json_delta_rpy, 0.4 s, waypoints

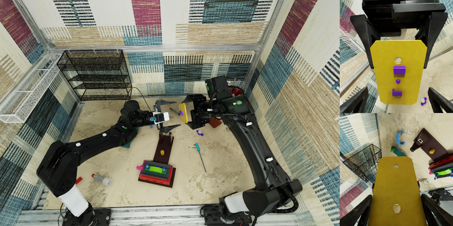R 313 -135 348, 46 58 -68, -76 -14 -63, 80. L 332 -93 319, 17 -99 2, -75 -14 -65, 93. Camera -122 -65 881, 63 0 -77, -3 -100 -2

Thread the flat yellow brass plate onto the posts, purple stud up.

{"right": {"position": {"x": -0.5, "y": -1.2, "z": 1.6}, "rotation": {"roll": -0.1, "pitch": -0.5, "yaw": 0.0}, "grip": 0.42}, "left": {"position": {"x": 4.3, "y": -14.1, "z": -2.7}, "grip": 0.99}}
